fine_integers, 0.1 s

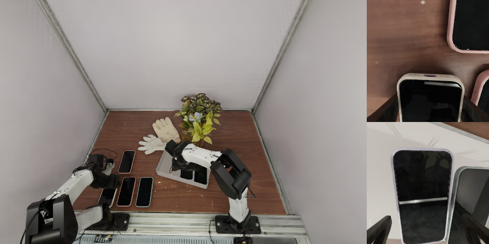R 266 -70 43, 17 -11 -98, -2 -99 11, 94. L 175 345 18, 13 1 -99, 2 -100 -1, 76. Camera -111 -77 880, 65 3 -76, 2 -100 -2
26596,-7023,4324,30190,-220,2672,9398,17532,34522,1814,-31270,-359,-2117,7613

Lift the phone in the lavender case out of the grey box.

27473,-6626,3089,30407,-298,2951,9398,18500,34796,1411,-31150,-351,-2541,3558
